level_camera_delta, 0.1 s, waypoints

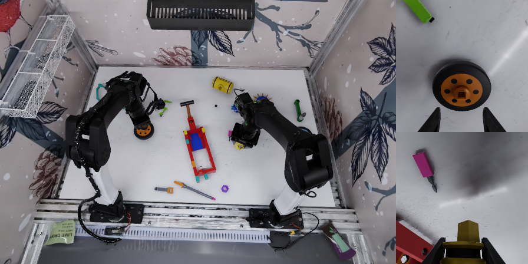R 162 838 370, -12 99 -7, 92 9 -38, 41. L -247 833 467, 0 100 1, 49 1 -87, 46. Camera 908, -1 89 45, 100 1 0

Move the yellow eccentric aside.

R516500536535491489459 L500500499499499500499
